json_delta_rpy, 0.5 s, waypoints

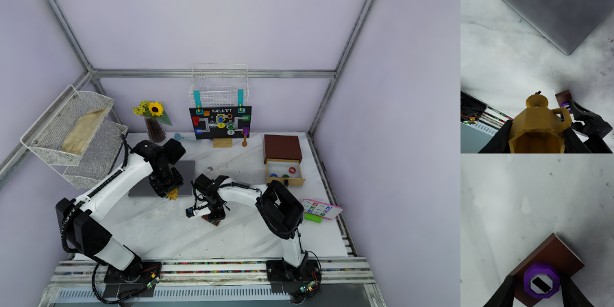R 207 14 31, -6 18 -98, 96 28 -1, 47. L 244 162 187, 2 -1 -100, 63 -78 2, 44. Camera -130 -54 881, 63 -1 -78, -1 -100 1

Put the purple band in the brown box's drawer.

{"right": {"position": {"x": 2.3, "y": 2.5, "z": -0.2}, "rotation": {"roll": 0.9, "pitch": -0.5, "yaw": 0.1}, "grip": 0.46}, "left": {"position": {"x": 0.1, "y": -0.1, "z": -0.8}, "rotation": {"roll": 0.1, "pitch": 0.1, "yaw": 0.0}, "grip": 0.00}}
